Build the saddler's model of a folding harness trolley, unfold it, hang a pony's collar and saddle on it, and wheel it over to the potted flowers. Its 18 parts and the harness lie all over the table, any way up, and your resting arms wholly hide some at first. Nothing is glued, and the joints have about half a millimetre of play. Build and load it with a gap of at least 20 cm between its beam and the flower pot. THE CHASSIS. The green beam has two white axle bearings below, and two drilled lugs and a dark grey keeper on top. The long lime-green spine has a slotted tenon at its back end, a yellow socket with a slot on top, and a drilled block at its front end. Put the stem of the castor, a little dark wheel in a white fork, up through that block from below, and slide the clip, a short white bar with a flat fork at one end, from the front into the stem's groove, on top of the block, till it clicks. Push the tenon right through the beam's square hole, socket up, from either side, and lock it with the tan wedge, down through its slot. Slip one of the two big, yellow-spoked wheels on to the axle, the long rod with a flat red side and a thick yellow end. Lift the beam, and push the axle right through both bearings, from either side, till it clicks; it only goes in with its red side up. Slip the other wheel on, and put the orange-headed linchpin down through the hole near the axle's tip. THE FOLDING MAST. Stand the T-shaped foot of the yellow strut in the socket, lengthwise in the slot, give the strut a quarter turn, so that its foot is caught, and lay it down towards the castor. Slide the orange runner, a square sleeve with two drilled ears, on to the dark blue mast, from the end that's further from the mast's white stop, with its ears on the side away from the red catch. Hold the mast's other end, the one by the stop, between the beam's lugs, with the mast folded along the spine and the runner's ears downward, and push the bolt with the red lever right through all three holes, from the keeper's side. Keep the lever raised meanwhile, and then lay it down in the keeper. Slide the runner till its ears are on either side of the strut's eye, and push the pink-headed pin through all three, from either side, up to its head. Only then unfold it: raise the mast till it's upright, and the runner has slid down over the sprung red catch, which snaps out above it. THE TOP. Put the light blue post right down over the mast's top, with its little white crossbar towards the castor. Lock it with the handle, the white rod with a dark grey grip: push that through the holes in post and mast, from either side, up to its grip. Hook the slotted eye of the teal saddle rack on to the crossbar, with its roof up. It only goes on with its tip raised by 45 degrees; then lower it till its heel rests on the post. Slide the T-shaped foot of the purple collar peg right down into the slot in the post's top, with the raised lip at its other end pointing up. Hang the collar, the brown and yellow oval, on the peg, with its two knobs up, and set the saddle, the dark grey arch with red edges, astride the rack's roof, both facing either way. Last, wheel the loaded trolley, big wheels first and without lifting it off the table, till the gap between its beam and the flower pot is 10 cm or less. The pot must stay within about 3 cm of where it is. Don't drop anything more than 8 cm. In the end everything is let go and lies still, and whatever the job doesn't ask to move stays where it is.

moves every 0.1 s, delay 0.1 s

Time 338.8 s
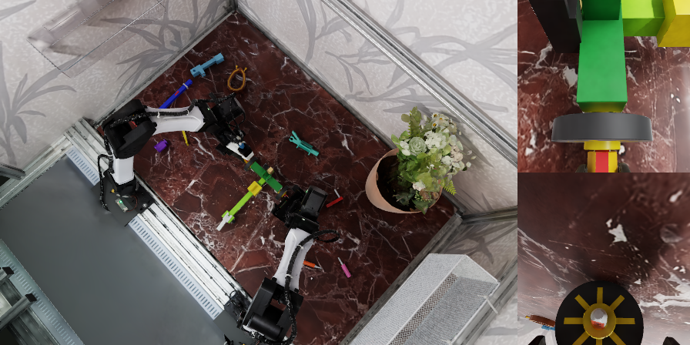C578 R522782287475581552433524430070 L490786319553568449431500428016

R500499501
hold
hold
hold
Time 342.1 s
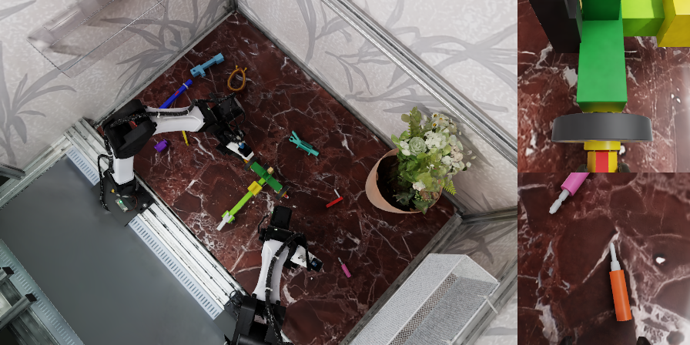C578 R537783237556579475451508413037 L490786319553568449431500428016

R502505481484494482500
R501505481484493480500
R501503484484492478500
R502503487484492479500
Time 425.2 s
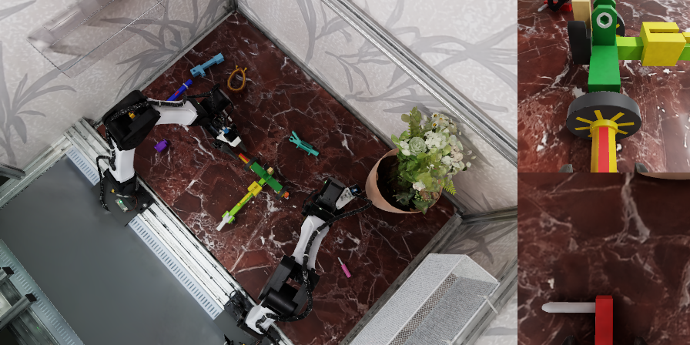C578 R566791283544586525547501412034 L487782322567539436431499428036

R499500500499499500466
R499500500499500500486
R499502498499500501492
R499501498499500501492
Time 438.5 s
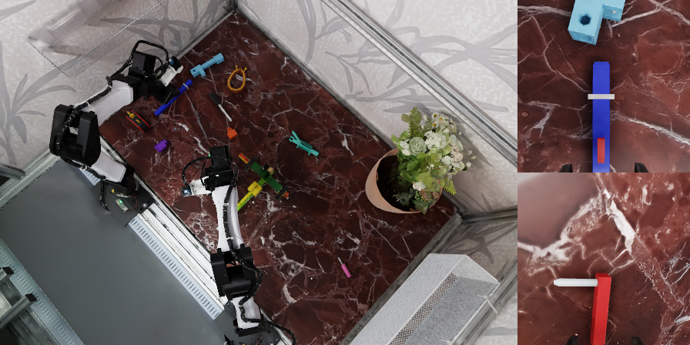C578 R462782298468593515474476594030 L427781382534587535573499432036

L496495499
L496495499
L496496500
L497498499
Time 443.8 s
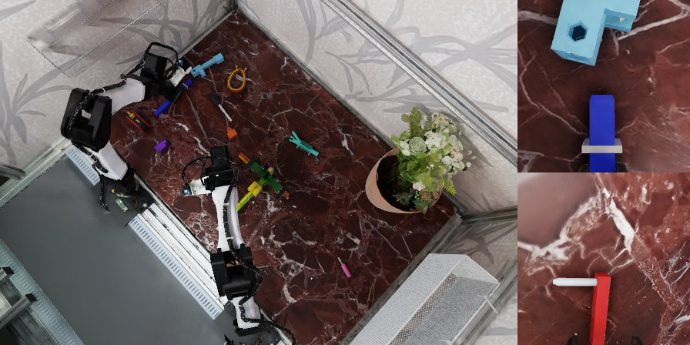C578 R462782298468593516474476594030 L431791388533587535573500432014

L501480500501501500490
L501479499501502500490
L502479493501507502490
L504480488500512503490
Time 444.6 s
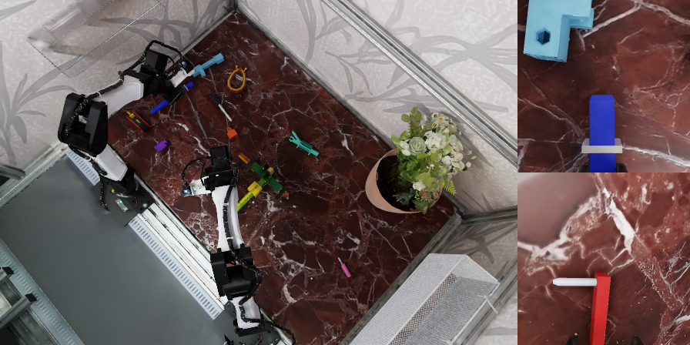C578 R462782298468593516474476594030 L433786383533590529561503421014

L512487463498527504490
L511489463497527504490
L511491464497528503490
L511491465497528502490
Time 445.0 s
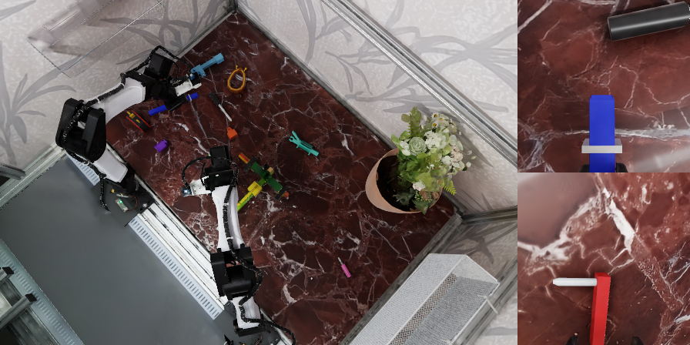C578 R462782298468593516474476594030 L436784373534592518540504408014

L511490467497528501490
L511489469497528500490
L511489471497528499490
L511491471497528498490
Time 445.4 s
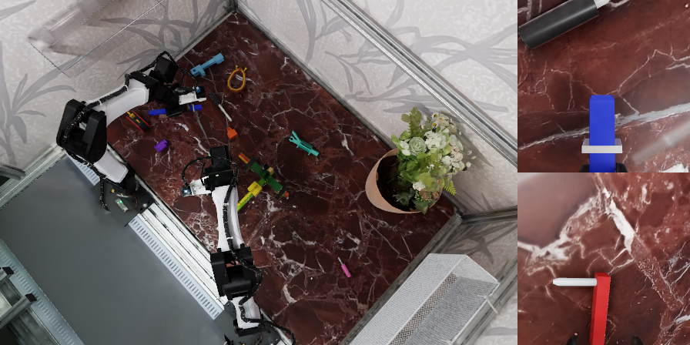C578 R462782298468593516474476594030 L440784365534594507515502401014

L510493472497528498490
L509495472496528498490
L509497475495528498490
L508499476494528497490
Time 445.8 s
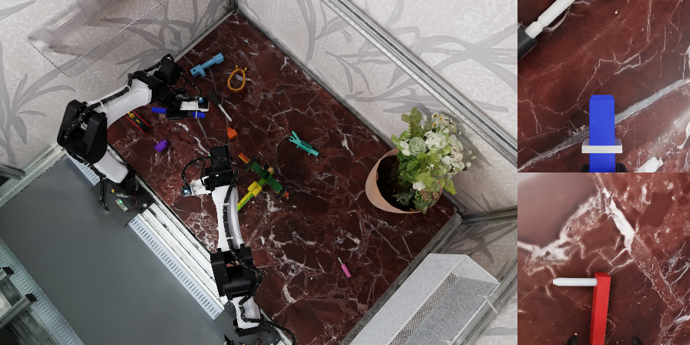C578 R462782298468593516474476594030 L443783359535594498489502401014

L507502478493529497490
L505503479493529496490
L504502483493528495490
L503502485493528494490
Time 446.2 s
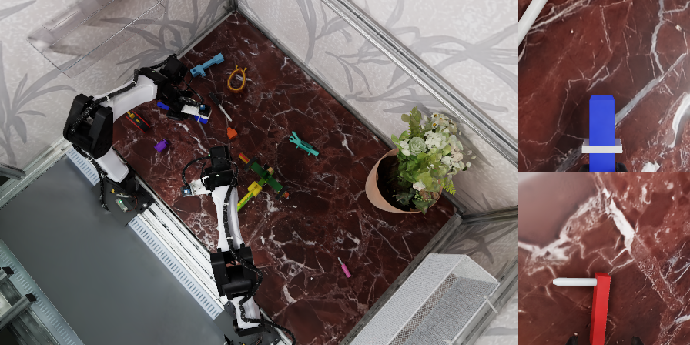C578 R462782298468593516474476594030 L445784357535593488464501407014

L502503488492527494490
L501504490492527493490
L498504492492525493490
L496503493492522493490
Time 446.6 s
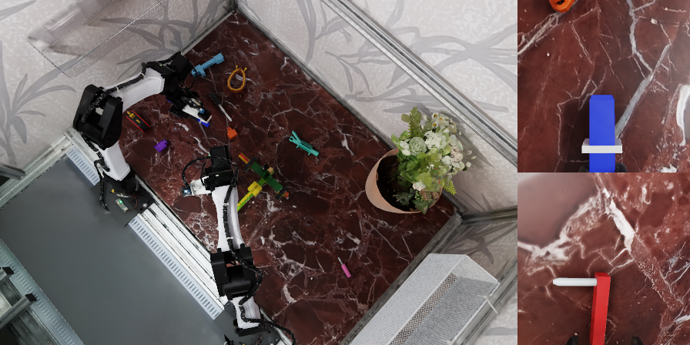C578 R462782298468593516474476594030 L448786357534591477441502419014

L495503491492516495490
L496503489492512496490
L496501486492507497490
L497501486493504498490
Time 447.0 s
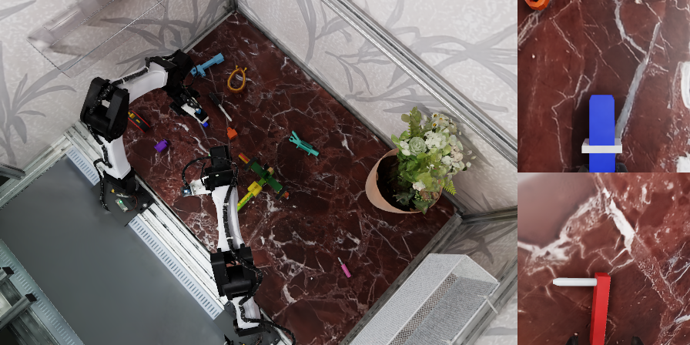C578 R462782298468593516474476594030 L447789359533590471429503430014

L497502487493502499490
L497505488493501499490
L497505488492500499490
L497504487492500499490
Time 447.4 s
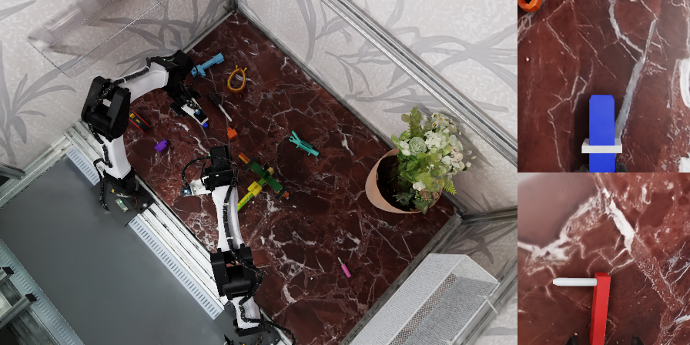C578 R462782298468593516474476594030 L447790359533589470427504431014

L496502487492500499490
L496500487493500499490
L496501487493500500490
L496501486492500500490
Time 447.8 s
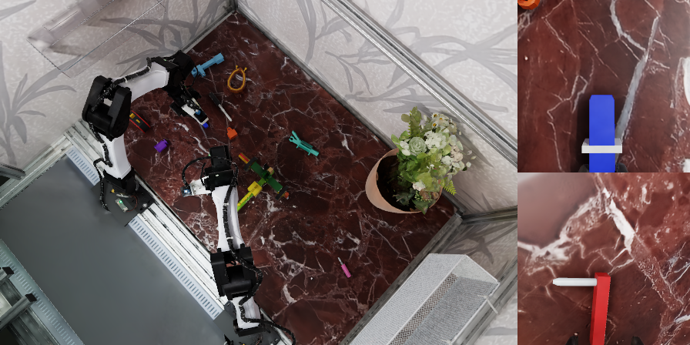C578 R462782298468593516474476594030 L447791359534589470427504432014

L496500487493500500490
L496500489494500500490
L497500492496500501490
L499499496
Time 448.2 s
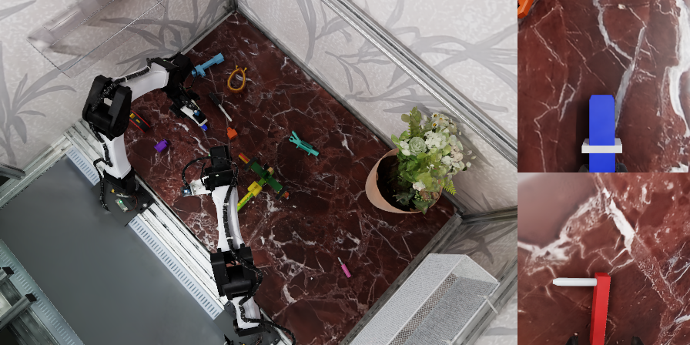C578 R462782298468593516474476594030 L447791356534587465427501431014

hold
hold
hold
hold
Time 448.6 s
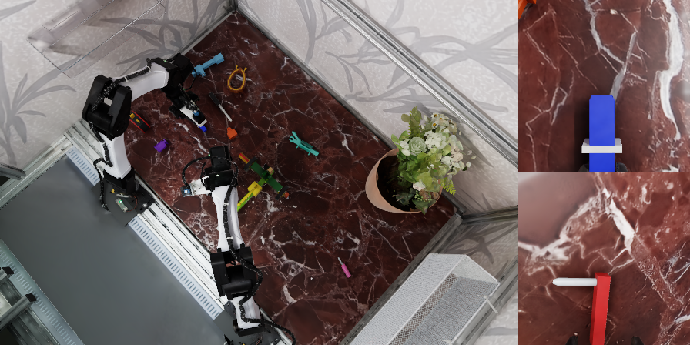C578 R462782298468593516474476594030 L446791355534587464427500431014

hold
L501501501
L501502501
L501502501501500500521
L500501502501500500521
L500501502501500500517
L500501502
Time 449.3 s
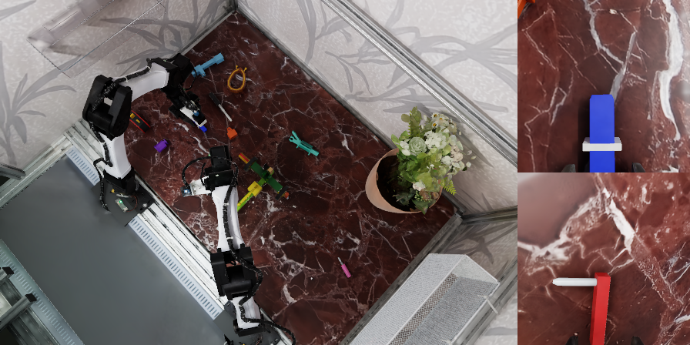C578 R462782298468593516474476594030 L446791355533587464427499431033

L501501502
L500501502
L500501502
L500501502
L499497503
L497493504
L496489505
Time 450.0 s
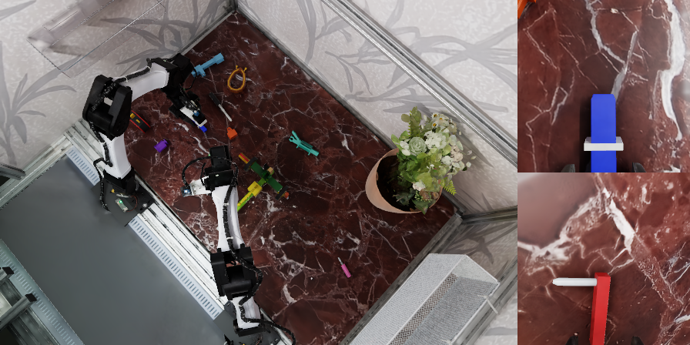C578 R462782298468593516474476594030 L446791356534587464427500431033

L494485506
L492484506
L491483505
L492484503499497502500
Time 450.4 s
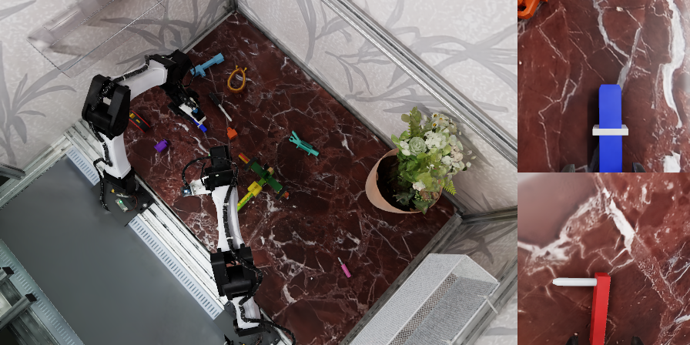C578 R462782298468593516474476594030 L446788358534587464427500431033

L494485501498495504500
L496484499496490507500
L498482499494485509500
L500482499493481512500
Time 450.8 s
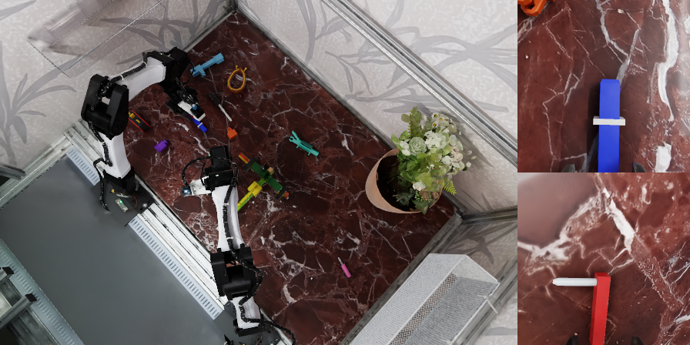C578 R462782298468593516474476594030 L445786358534587463431496428033

L501482498493478513500
L503483496493476514500
L504484495493476515500
L505483496493475515500
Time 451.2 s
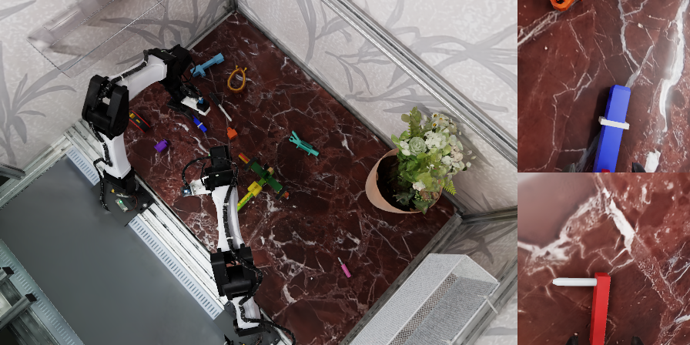C578 R462782298468593516474476594030 L446784358531587463447483417033

L506482498494475515500
L506483497495474514521
L507484496495474514521
L507485495495474514511
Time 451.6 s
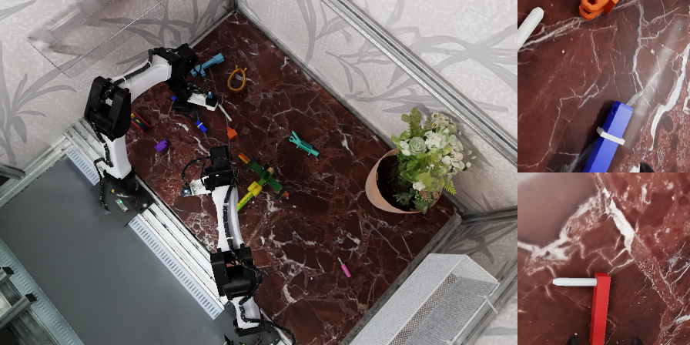C578 R462782298468593516474476594030 L449782357528588463470471409048

L509484497496474514500
L509484498496473514500
L509485497497473514500
L509487497497473514500
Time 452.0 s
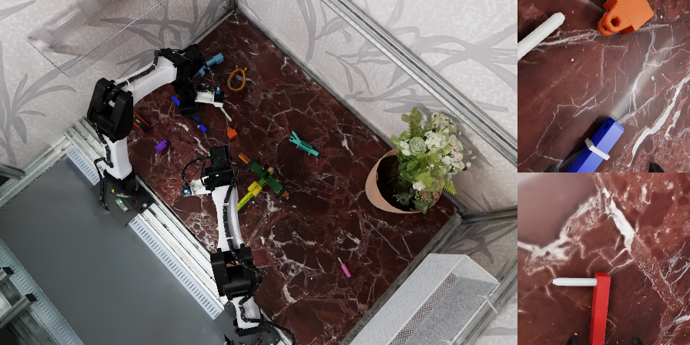C578 R462782298468593516474476594030 L453780355525589463496463407053

L509487497497473514500
L510487498497473513500
L510488498497473513500
L510490498497473513500
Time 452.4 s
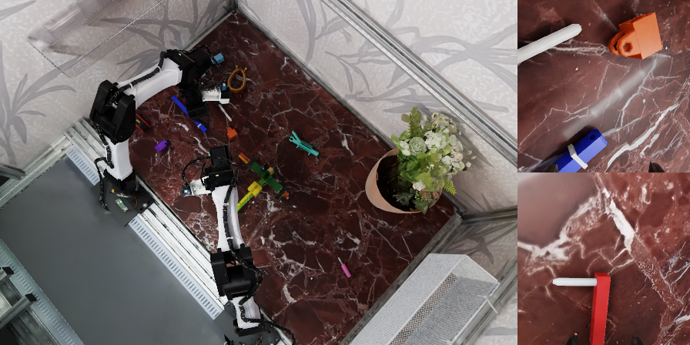C578 R462782298468593516474476594030 L456778353523590464522459411053

L510492497497473514500
L510493497498473514500
L510495497497472514500
L510497498497472514500
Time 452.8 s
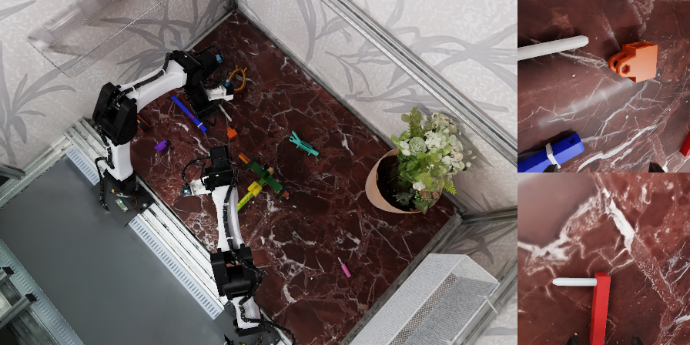C578 R462782298468593516474476594030 L461776351521592466547460421053

L510498498497472514500
L510498498498472514500
L510497498498472513500
L510497498499472513500
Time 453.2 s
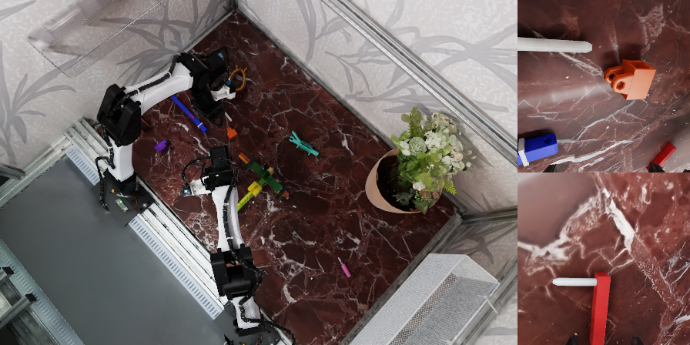C578 R462782298468593516474476594030 L465776349519592466569463437053

L510498499499472513500
L510499499499471513500
L510499499499471513500
L509499499500471513500
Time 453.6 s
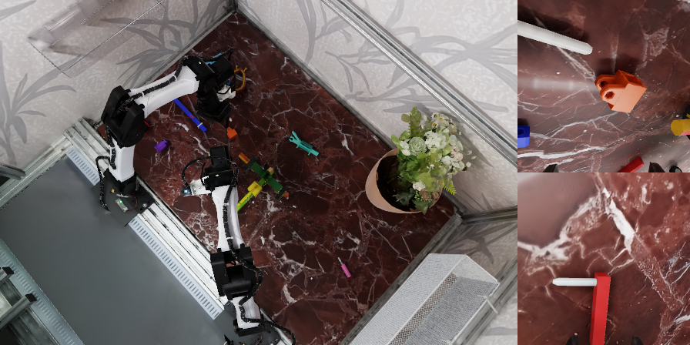C578 R462782298468593516474476594030 L469775347517593468586470458053

L510499500500471512500
L509499500500471512500
L509500500500471512500
L509500501501471512500
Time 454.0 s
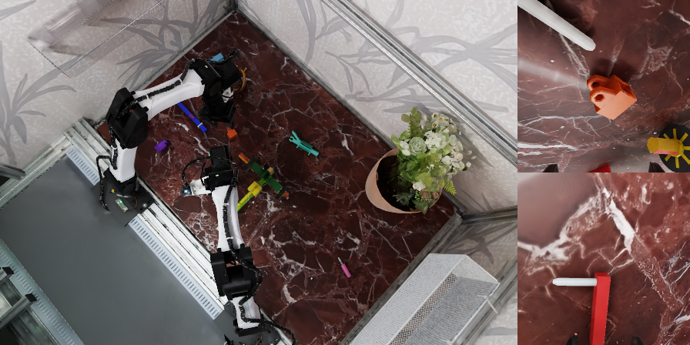C578 R462782298468593516474476594030 L472775345516594469596478482053

L508501500501472512500
L505500502502479509500
L504501503502479509500
L504501503502478509500
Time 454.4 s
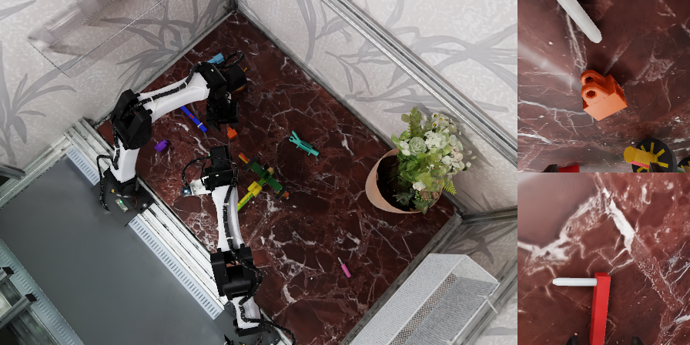C578 R462782298468593516474476594030 L475776343514594470599486505053

L504501504502481508500
L504502503502480508500
L504502503502478508500
L503502504503479508500
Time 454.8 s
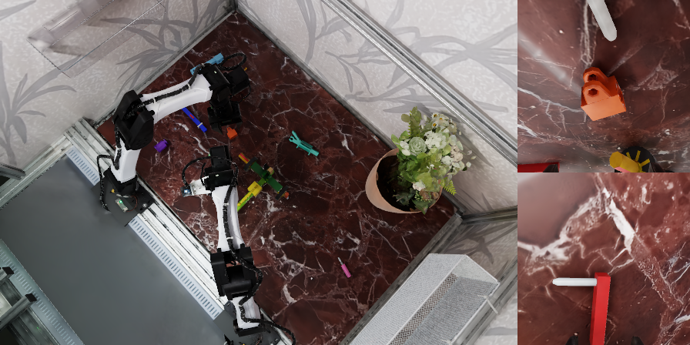C578 R462782298468593516474476594030 L477776342513595471597494523053

L503503504503481507500
L502502506503486505500
L501501507504491503500
L500501507504495502500
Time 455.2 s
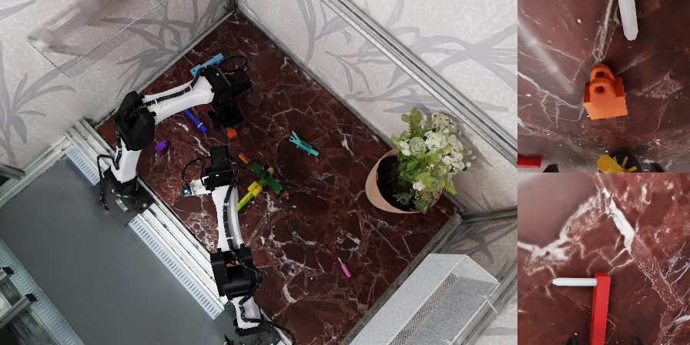C578 R462782298468593516474476594030 L477777341512595472593499537053

L500500507504497502500
L499500506504498502500
L499500506504498502500
L500500505503499502500
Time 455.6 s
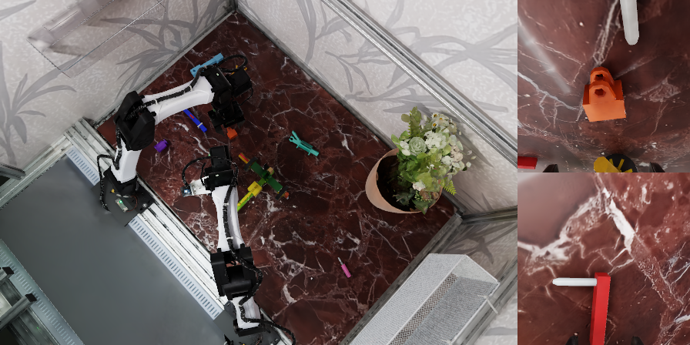C578 R462782298468593516474476594030 L477777342512596473592499540053

L500500503
L501499502
hold
hold
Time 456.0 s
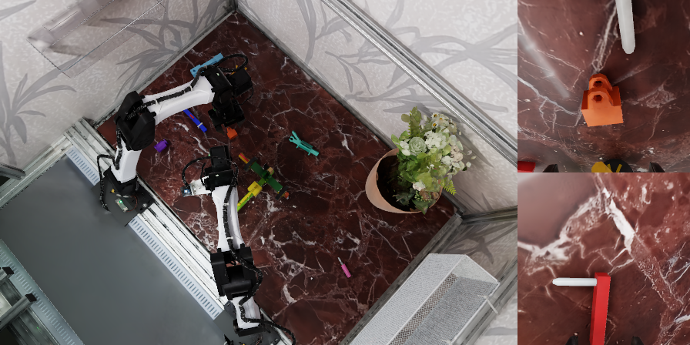C578 R462782298468593516474476594030 L478777343511596476591499541053

hold
hold
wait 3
L499505501500496500500
L499511503500492500500
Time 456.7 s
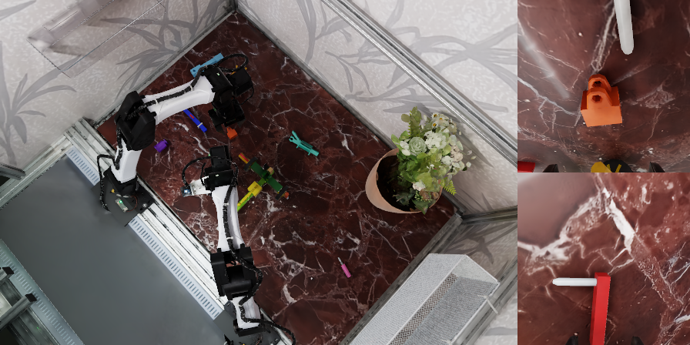C578 R462782298468593516474476594030 L478777343511596476591500541053

L499517503500489500500
L498520503500487499500
L500518503501487498500
L502515504501488497500
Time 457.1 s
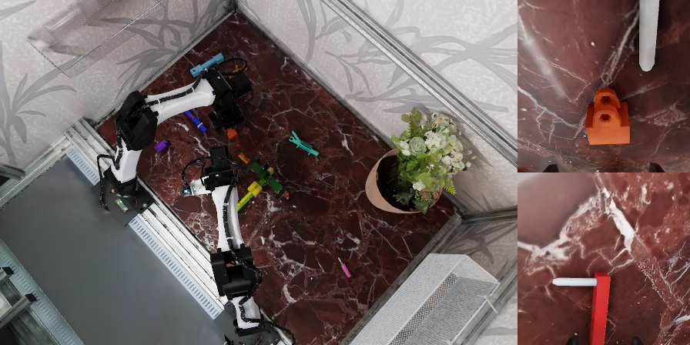C578 R462782298468593516474476594030 L477783342510596476588503548053

L505510504502491496500
L506507503502494496500
L505506501502497496500
L505506500501498497500
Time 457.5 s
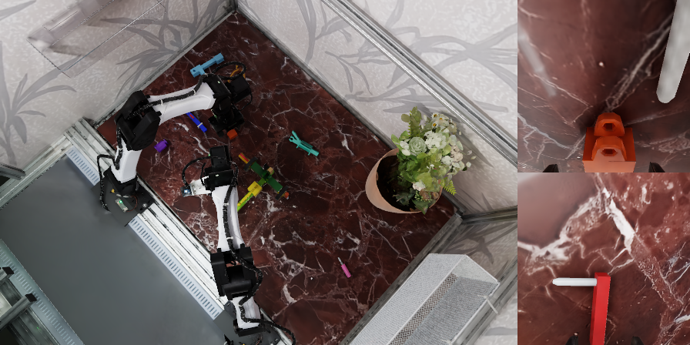C578 R462782298468593516474476594030 L477787342513597477584502555053

L503507500501499497500
L503506500
L501508498
L501508498
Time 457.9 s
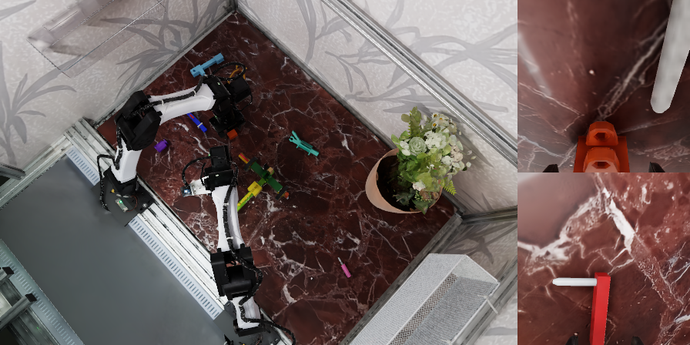C578 R462782298468593516474476594030 L478789343514597478583500556053

L501507498
L501505498
L500504498
L500504498
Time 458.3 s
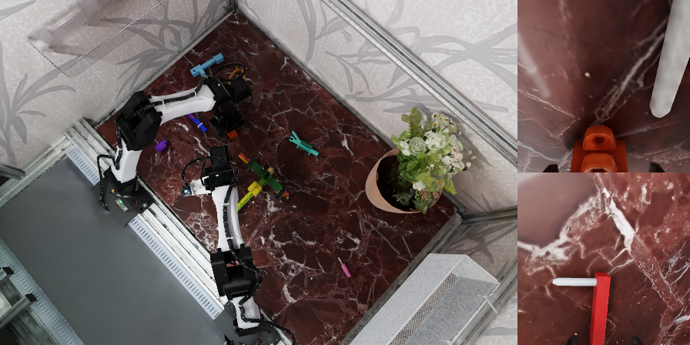C578 R462782298468593516474476594030 L478789343515597479583499556053

L499504498
L499504498
L499503499
hold
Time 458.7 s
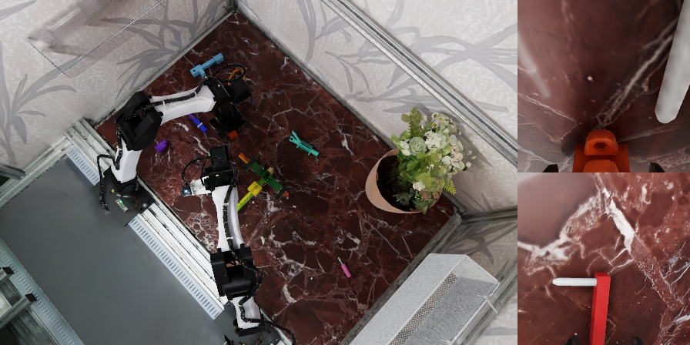C578 R462782298468593516474476594030 L478790342515597479583500556053

hold
L500500500500499500460
L499500500500499500460
L499499500500500500465
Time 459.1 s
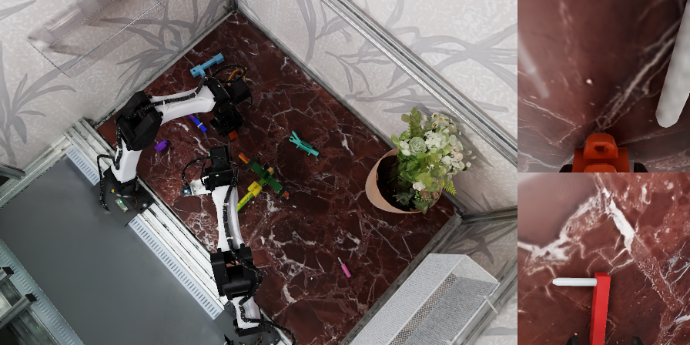C578 R462782298468593516474476594030 L478791342515597479583499556032

L499499500500500500472
L499499500500500500472
L500499500500500500472
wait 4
R504495497501504500500 L500494500
R507489495501508500500 L500489500
R517481488501514499500 L500485500
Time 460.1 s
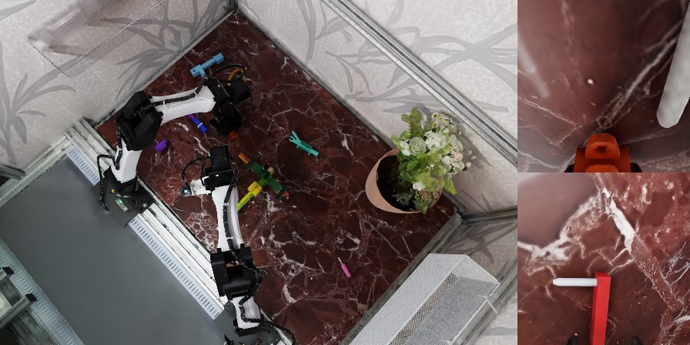C578 R462782298468594515475476594030 L478791342515597479583499556029

R526470484503519498500 L500480500
R526469487504517498500 L502479501
R529470487504518498500 L503478504502502497490
R531476484503518498500 L502478505503504495490
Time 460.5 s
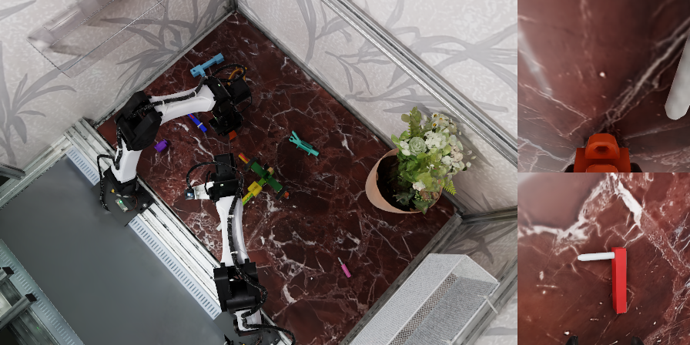C578 R468776293472594521488475596030 L477789342513597478583502556029

R533480479501518498500 L502478506503506494490
R536478478501518498500 L503475506505510492490
R536476478502518498500 L503473507505512490490
R536478475501518498500 L503472507505514489490
